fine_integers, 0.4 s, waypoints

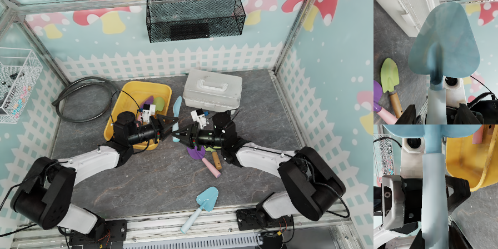R 279 -5 180, 26 95 -19, -3 -19 -98, 25. L 326 2 182, 35 -92 -18, 3 -19 98, 45. Camera -82 -26 845, 52 -2 -85, -8 -100 -2
27857,-463,17975,-17528,2171,-2159,2456,32592,156,18185,17422,2868,2983,4505

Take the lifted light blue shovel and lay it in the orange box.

27888,-486,18037,-17532,2155,-2152,0,33865,-697,18659,17288,2991,3317,140
